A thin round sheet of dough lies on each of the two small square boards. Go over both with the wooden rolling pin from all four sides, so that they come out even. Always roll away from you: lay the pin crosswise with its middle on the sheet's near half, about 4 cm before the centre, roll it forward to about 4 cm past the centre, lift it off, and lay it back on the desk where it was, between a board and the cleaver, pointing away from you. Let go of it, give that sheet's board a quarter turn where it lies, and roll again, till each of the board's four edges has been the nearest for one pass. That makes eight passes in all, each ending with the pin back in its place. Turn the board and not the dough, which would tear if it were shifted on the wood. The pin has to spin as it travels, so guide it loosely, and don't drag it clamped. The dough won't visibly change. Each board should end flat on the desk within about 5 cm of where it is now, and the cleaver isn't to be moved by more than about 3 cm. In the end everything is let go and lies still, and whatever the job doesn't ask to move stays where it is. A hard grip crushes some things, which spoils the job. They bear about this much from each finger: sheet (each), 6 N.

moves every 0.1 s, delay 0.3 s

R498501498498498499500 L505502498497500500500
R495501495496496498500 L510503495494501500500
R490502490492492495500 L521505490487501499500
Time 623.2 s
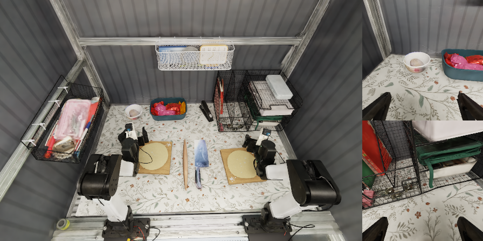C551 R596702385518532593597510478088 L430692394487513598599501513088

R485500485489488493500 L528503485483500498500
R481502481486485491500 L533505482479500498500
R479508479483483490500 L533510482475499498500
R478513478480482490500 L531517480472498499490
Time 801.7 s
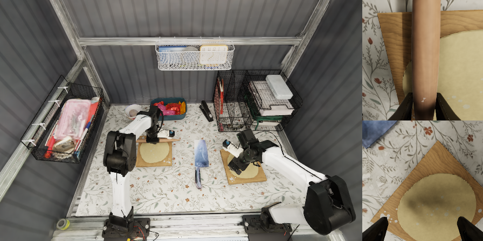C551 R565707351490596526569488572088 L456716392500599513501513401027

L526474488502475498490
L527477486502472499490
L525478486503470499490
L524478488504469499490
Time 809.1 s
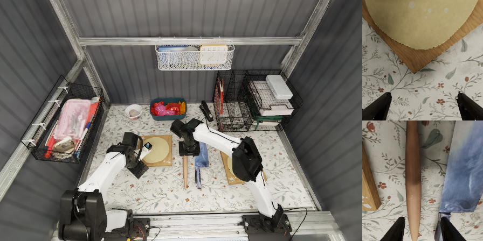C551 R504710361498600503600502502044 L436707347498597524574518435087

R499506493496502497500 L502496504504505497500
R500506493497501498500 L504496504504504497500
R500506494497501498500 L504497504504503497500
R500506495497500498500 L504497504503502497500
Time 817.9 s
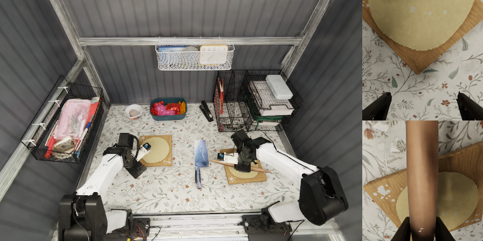C551 R568709346503599514520486597027 L435707348501596527570519431087

R506505502504488502490
R505506502504490502490
R504506501504492502490
R504505501503493503490
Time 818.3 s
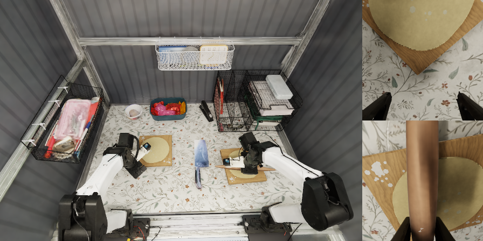C551 R575712345503599514506486599027 L435707348501596527570519431087

R502505502503495503490
R500506503503496503490
R498505502503497503490
R498503501503498503490
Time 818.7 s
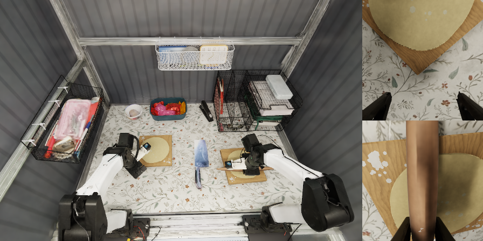C551 R577714345502599515499485599027 L435706348501596527570519431087

R499502501502499503490
R499501500502500503490
R499501500502500503490
hold
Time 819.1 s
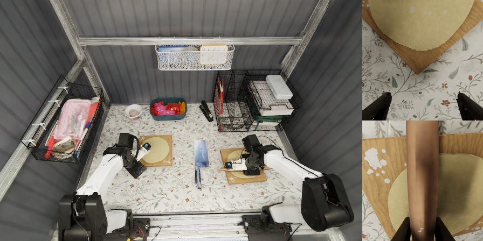C551 R577715345502599516497484599027 L435706348501596527570519431087

hold
R499499502
R499499501
hold
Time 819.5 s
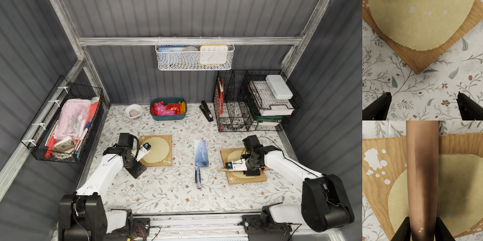C551 R577716345500599516498484599027 L435706348501596527570519431087

hold
hold
hold
hold
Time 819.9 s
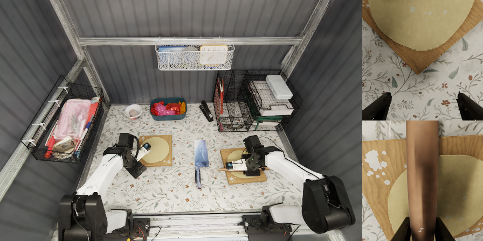C551 R577716345499598518498482598027 L435706348501596527570519431087

R500500500500500499514
R500500500500500499508
hold
hold
hold
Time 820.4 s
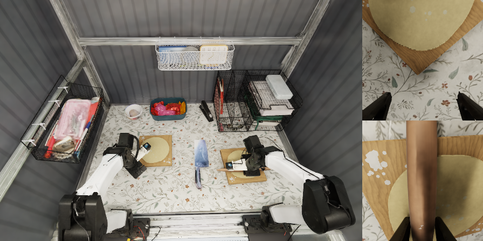C551 R577716345499598518497482598033 L435706348501596527570519431087

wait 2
R501501505
R501501510
R500501522
R499500534
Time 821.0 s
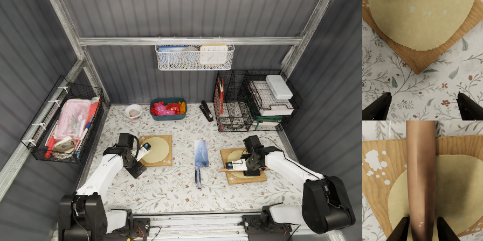C551 R577716345499598518497482598035 L435706348501596527570519431087

R499497532
R499496533503500501500
R499496530503499501500
R500498529
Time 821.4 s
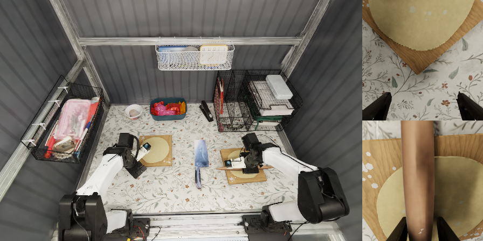C551 R576717350500599515498485599035 L435706348501596527570519431087

R499499523
R499498521
R499498518
R499499517
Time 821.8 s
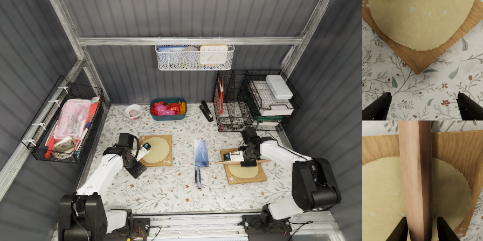C551 R576716357500599517498483599035 L435706348501596527570519431087

R499500515
R499500515
R499499513
R499499513
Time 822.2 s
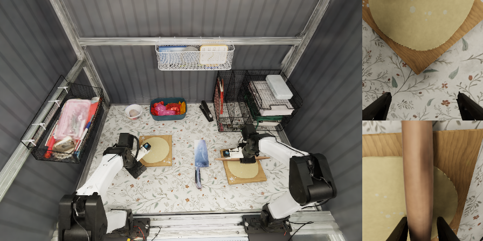C551 R576716362500598518498482598035 L435706348501596527570519431087

R499500512
R499500510
R499500508
R499500507
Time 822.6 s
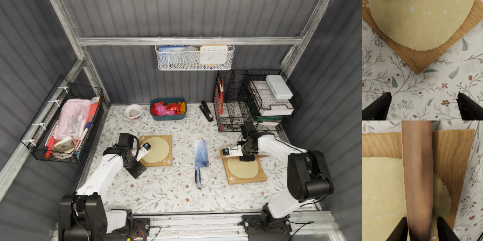C551 R576716364500598518498482598035 L435706348501596527570519431087

R499500507
R499500507
R499500506
R499500505
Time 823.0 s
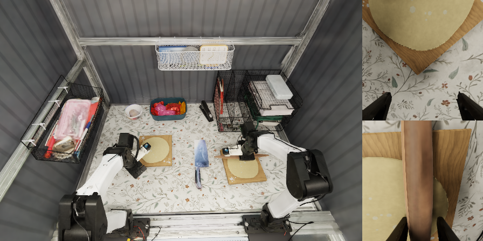C551 R576716365500598518498482598035 L435706348501596527570519431087

R499500503
hold
hold
hold
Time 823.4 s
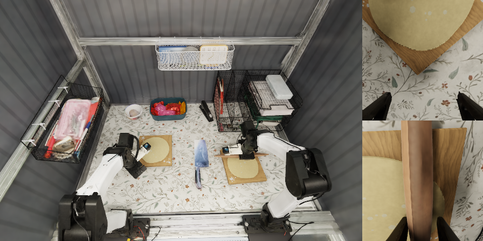C551 R576716366500598518497482598035 L435706348501596527570519431087

hold
hold
R500500500500500500484
R500500500500500500484
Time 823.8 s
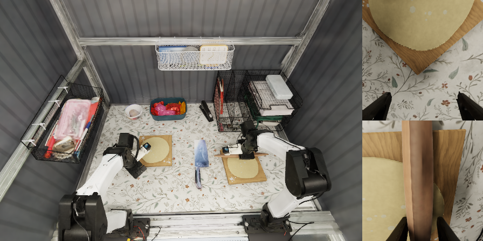C551 R576716367499598518497482598035 L435706348501596527570519431087

R500500500500500500492
R500500500500500500492
R500500500500500500492
hold
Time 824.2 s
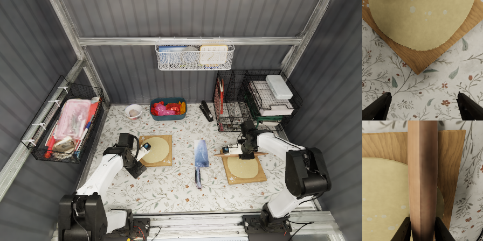C551 R576716367499598518497482598027 L435706348501596527570519431087

R500497500
R500493500
R496485499500503500490
R491478499499506500490
R480477496498513501490
R471479493498519502490
R465487489497524501490
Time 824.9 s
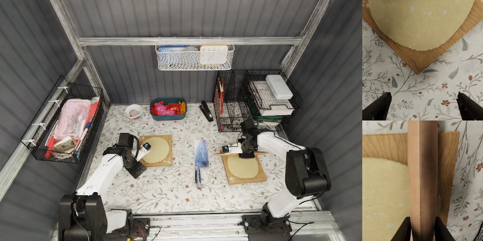C551 R576714368499598518498482598027 L435706348501596527570519431087

R465494487495529501490
R466499489495532500490
R467501491495533500490
R468500492496534500490
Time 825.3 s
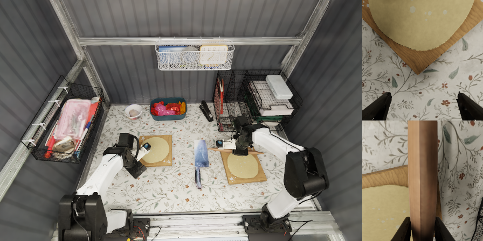C551 R565708368497598518512482598027 L435706348501596527570519431087

R467498492497534500490
R467498493497534500490
R466498492497533500490
R467499492497533500490
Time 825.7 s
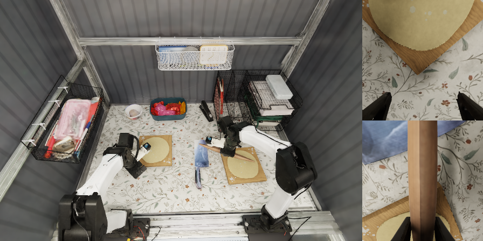C551 R552709366499599513537489592027 L435706348501596527570519431087

R467499491497533499490
R467499491497533499490
R466499492497533499490
R467499491497533500490
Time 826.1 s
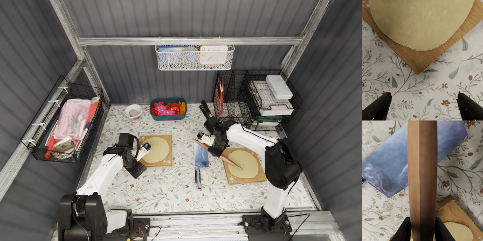C551 R539708364499600510562493578027 L435706348501596527570519431087

R467499491497533500490
R466499490496532500490
R465500490496532500490
R465504489496532500490
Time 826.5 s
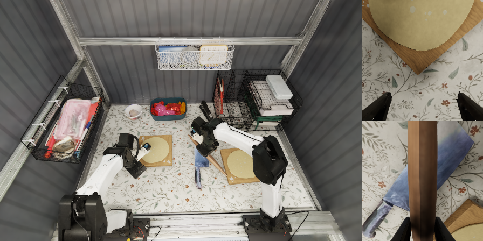C551 R526708364500600507581496558027 L435706348501596527570519431087

R466508488495532499490
R470515488495529499490
R475518489496526499490
R481518490497522498490
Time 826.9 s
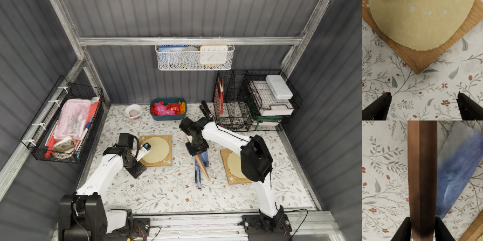C551 R513709363499600505594499533027 L435706348501596527570519431087

R488512493498516498490
R490510495499512499490
R494510495500509499490
R494511496501507499490
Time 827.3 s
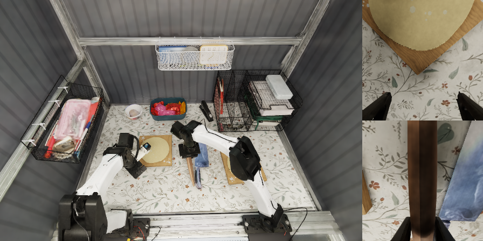C551 R504715361499600500599501511027 L435706348501596527570519431087

R494512497501505498490
R495513496500504498490
R497512496500503498490
R498510497501502498490
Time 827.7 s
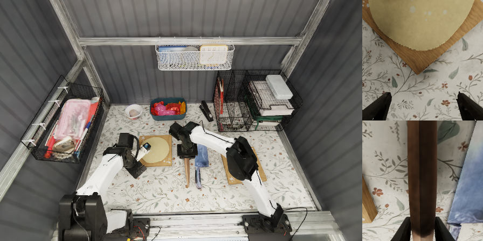C551 R502717360498600499600502503027 L435706348501596527570519431088

R498509497
R499511496
R501511495
R503510494500501497490
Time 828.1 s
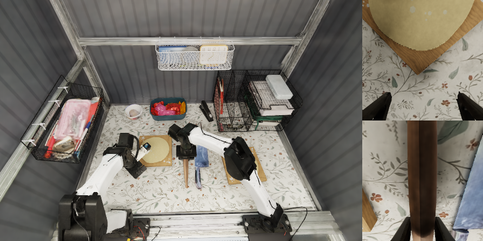C551 R501719360498600499600502500027 L435706348501596527570519431088

R504510494499501496490
R504508494499501496490
R503508494500501496490
R503506494500501497490
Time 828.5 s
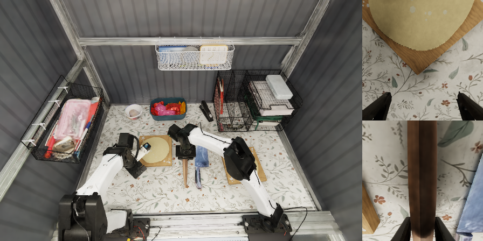C551 R500720361497600500600503500027 L435706348501596527570519431088

R503505495500500497490
R504504497
R503501500
R503501501
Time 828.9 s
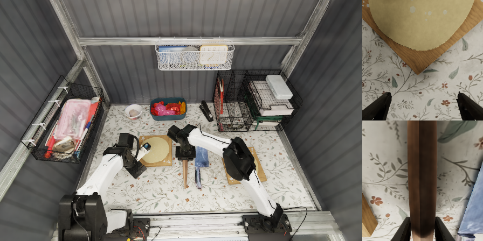C551 R500722360498600499600502499027 L435706348501596527570519431088

R502501501
hold
hold
hold
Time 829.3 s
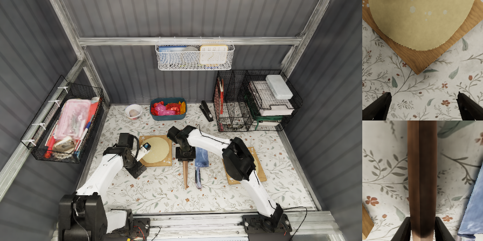C551 R500722359499600499600501499027 L435706348501596527570519431088

hold
R501500499500500500518
R501500499500500500518
R500500500500500500513
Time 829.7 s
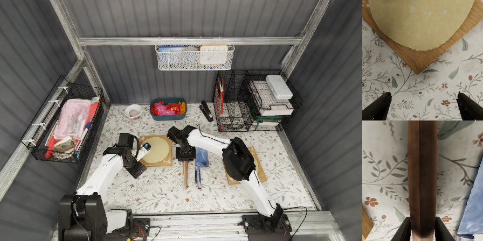C551 R500722359500600500600500499027 L435706348501596527570519431088

R499498501
R499498501
R499498501
R499492501
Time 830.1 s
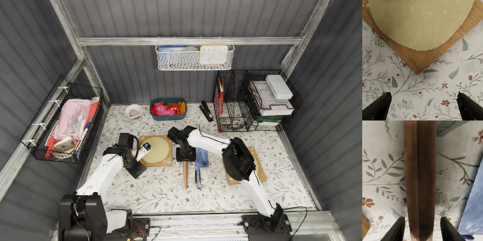C551 R501723359500600499600500499044 L435706348501596527570519431088

R499487501
R500474501 L502500500
R501461501 L503500501500501499500
R511454499502504503500 L517501503499501497500
R522453495502508503500 L530501506499501495500
R524459494502508503500 L530500507499501495500
R527466494502509504500 L533499508499499494500
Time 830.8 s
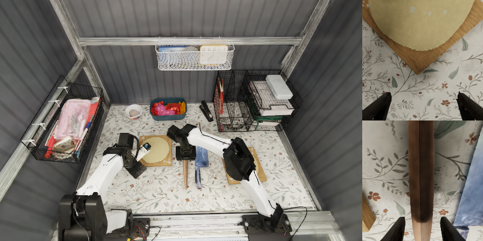C551 R501718359500600499600500499044 L435707348502596527570518431088

R530478496503511505500 L536498510499498492500
R535486495502513505500 L544498511499499491500
R522486500503510506500 L533499508499498492500
R518485503505510507500 L534499509499498492500
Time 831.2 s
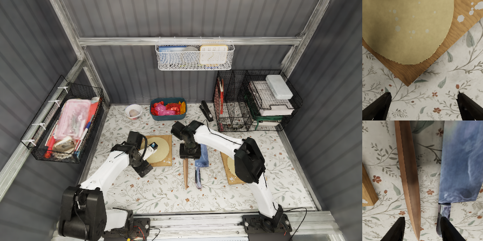C551 R507709356499600500600501494044 L444707350505597525568515428088

R518487502505510508500 L537498510499498491500
R527490498505512508500 L546498512498499490500
R519488501504510507500 L536498509499499491500
R517487503505510508512 L535499509499498491500
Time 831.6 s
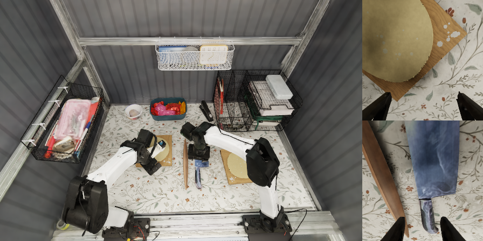C551 R517708353498600501599502484044 L455707352510597523567510427088

R518488502505510509512 L538499509498499491500
R527492497504511508507 L546499511498499490500
R520489499504509507500 L537498509499500491500
R516488501505509508508 L536498508498499491500
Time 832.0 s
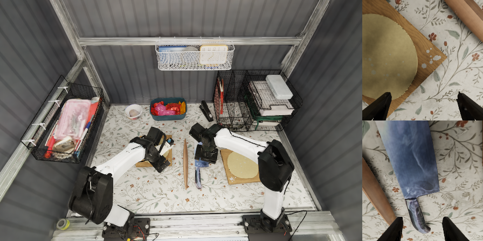C551 R525708352496600504597505475052 L466707354516596521567505426088

R518490499505510508508 L539498509498499491500
R526493497504512508505 L547499511497500490500
R520492499503509507500 L537500506498500492500
R517491500504509508508 L536499506498500492500
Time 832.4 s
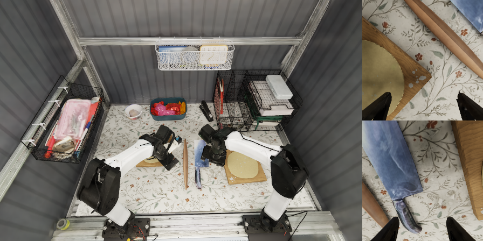C551 R533707350494600507594508466061 L477707357522595519566500425088

R519492498504509508508 L539498508498500491500
R526493495504511508500 L547499511497500490500
R519492498504509507500 L538500507497500491500
R517492499504508507508 L537500506497500492500
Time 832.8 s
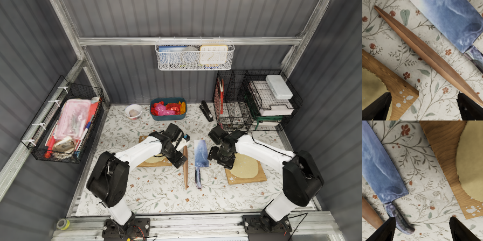C551 R541707348492599510590512457069 L489708359528594517564495424088

R519494499504509508508 L539499507497500491500
R526495496504511508505 L547499510497501490500
R518493497504508507500 L537500505497501492500
R517493497504507507508 L537500504497501492500
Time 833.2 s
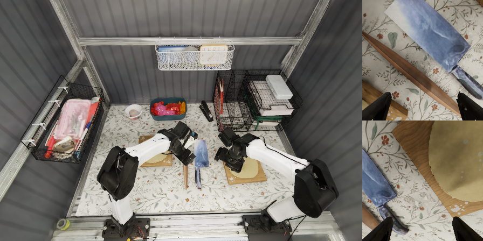C551 R549706346490599513585515449077 L500708362534593515563490423088

R519495497503508507508 L539500506497501492500
R528496495503510507505 L548499509496501490500
R519495497503507506500 L537501505497501492500
R517494496504505506500 L537501504496501492500
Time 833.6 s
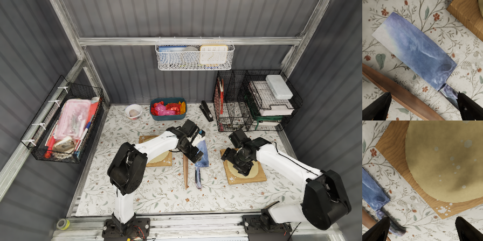C551 R557706344487598516578520441085 L511708364540591513561485422088

R519496495504505506500 L538500505496501492500
R527497493504508506500 L548500508496502491500
R519496496504505505500 L536503502496502493500
R517497496504504505500 L535504500495502493500
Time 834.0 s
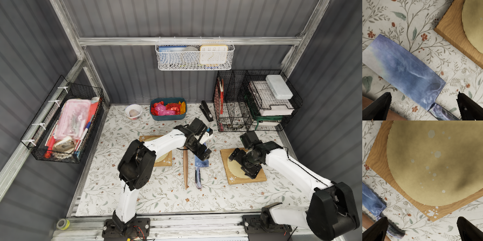C551 R566706343486597519571523433087 L523708367546588511559480422088

R519500494503504506500 L536504502495502493500
R527502492503507506500 L546502507495502491500
R518499496504504505500 L535504501495502493500
R514501496504502505500 L531507498494502495500
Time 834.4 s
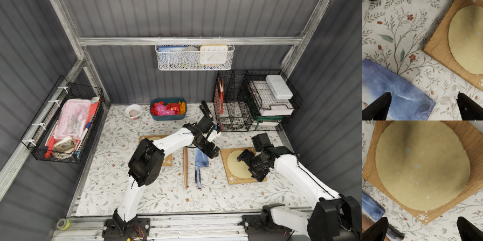C551 R574706341485596522563527427087 L535708370551585509556475421088

R512504497504501505500 L528507498494502495500
R515506496504503505500 L530505502495502494500
R513504499505502504500 L527507499495502495500
R509501502506501504500 L522508497495502496500
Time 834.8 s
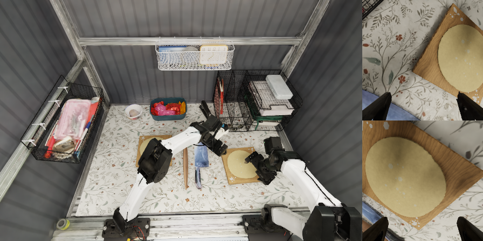C551 R582707339485596524555528421087 L546708372557582507553470421088

R506499504507499503500 L517507496496501497500
R504498504507499503500 L514507496496501498500
R503498504506499503500 L513506497496501498500
R504498504506500503500 L513506498496502498500
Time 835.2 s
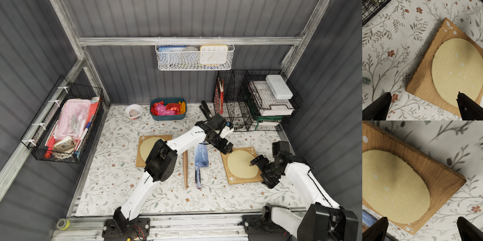C551 R587710336484596525549529418087 L554709374561579505551467420088

R504499504506500503500 L512507497496502498500
R504500504505500503500 L511509496496502498500
R503499504505499502500 L511509495496501498500
R501497505505498502500 L509508495496501498500
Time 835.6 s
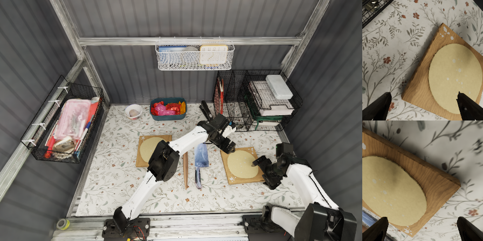C551 R589711336484595527547531417087 L557708375562578505550466420088

R499497505505498502500 L507507495497501499500
R498497505505498502500 L505506495497501499500
R498498504504498502500 L505506496497501499500
R498497504504499502500 L505506496497501499500
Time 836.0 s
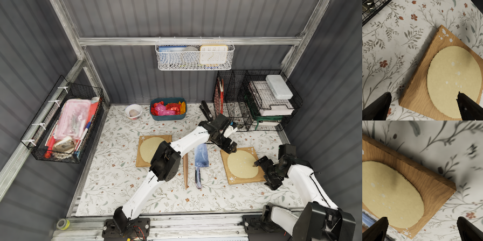C551 R591711336484595527546532417087 L559709375563578504549464421088

R498497504504499501500 L505506496
R499497503503499501500 L503506496
R499498502 L502504497
L501501499
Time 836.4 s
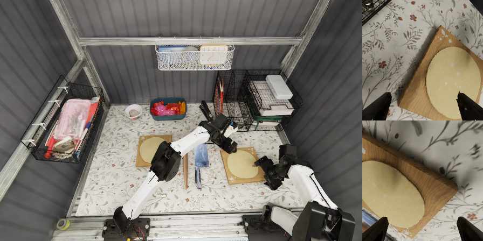C551 R591711336482594529546534418087 L559709375563578503549463421088

hold
hold
hold
hold
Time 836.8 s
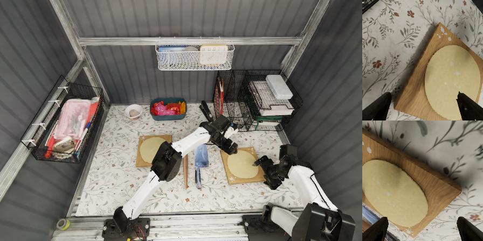C551 R590711337481593531546536419087 L560711374563577501548461421088

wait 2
R501504500 L501504500
R502508501 L502508500502500500500
R502511501 L504511499
R503513500 L505515499
R503513501 L505516499503499500500
R503513502 L504517500503499500500
R503513502 L503518501503498500500
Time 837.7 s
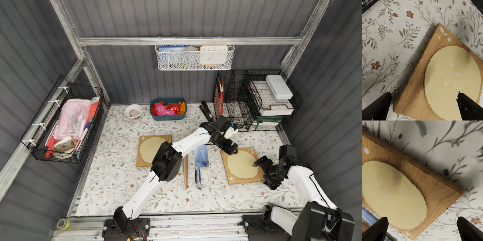C551 R590713337481593531546536419087 L561712373564577501548461421088

R503512502 L504514503504498499500
R503510502 L504511504504498499500
R502505506 L503508500502499500500
R502502509502500500500 L502505495501500501500
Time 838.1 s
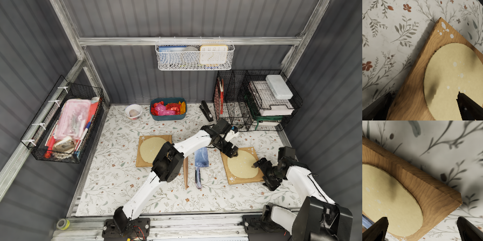C551 R591716337481593530546536419087 L562716372564577501547462421088

R501500512 L501506491499500502500
R501498514503500499500 L500507488498501503500
R501496515503500499500 L499507487496501503500
R502494516504501499500 L499507484495501503500
